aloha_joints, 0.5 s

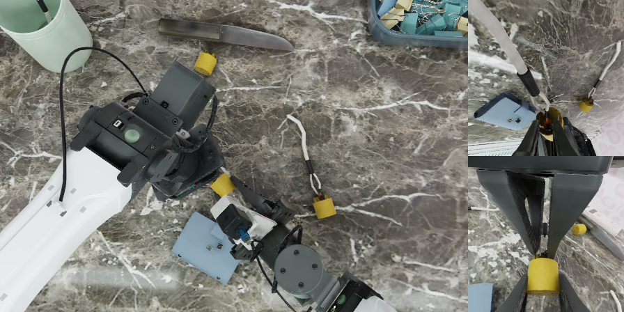R joints 51 98 25 54 11 -12, 280 -5 88, 72 61 -33, 69 -68 25, 31. L joints -34 112 91 -58 19 -63, 305 25 104, -6 -37 -93, 45 -84 31, 17. Camera 225 4 768, 16 -2 -99, -1 -100 2
[-0.598, 1.961, 1.585, -1.013, 0.338, -1.092, 0.18, 0.894, 1.716, 0.431, 0.946, 0.186, -0.205, 0.33]

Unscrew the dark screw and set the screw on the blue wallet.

[-0.607, 1.970, 1.584, -1.005, 0.340, -1.086, 0.18, 0.890, 1.713, 0.427, 0.934, 0.176, -0.206, 0.00]
